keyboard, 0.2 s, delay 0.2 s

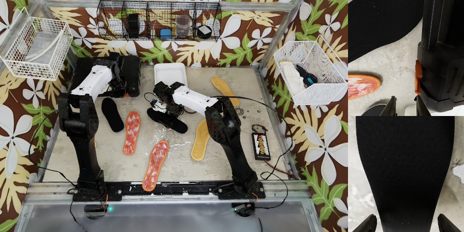R 7 839 482, -2 100 3, 53 -1 85, 73. L -244 766 591, 0 97 23, -6 -23 97, 24. Camera 871, 2 85 52, 100 -2 0

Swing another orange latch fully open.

R> f1 z12 L> a29 r3 w4 j4 x13
